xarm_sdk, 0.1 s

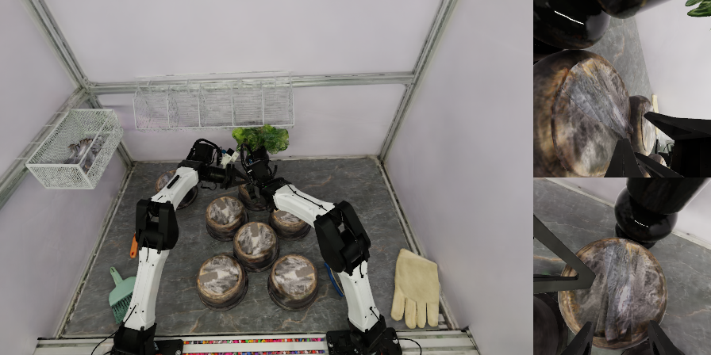R 496 -34 118, 72 11 -69, 30 -94 17, 50. L 532 18 114, 3 -92 -38, -31 -37 87, 0. Camera -135 -46 893, 66 -1 -76, -5 -100 -2
right.set_servo_cartesian([496.1, -34.1, 118.2, 166.5, -45.0, 27.4])
right.set_gripper_position(460)
left.set_servo_cartesian([531.8, 17.7, 113.8, 113.5, -17.5, -5.5])
left.set_gripper_position(0)

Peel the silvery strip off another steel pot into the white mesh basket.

right.set_servo_cartesian([495.1, -34.2, 97.8, 166.6, -44.5, 27.5])
right.set_gripper_position(461)
left.set_servo_cartesian([529.1, 13.9, 99.6, 113.9, -16.5, -5.1])
